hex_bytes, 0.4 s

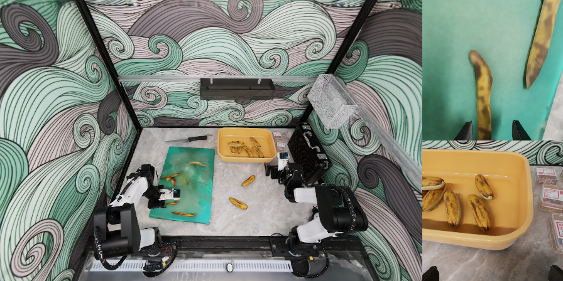R 348 804 518, -14 39 91, 99 3 13, 93. L -228 844 316, 26 97 0, 7 -2 -100, 33. Camera 892, 0 76 65, 100 0 0

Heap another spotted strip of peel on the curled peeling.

8008008008008008000007E17FE8777F780E808A3D
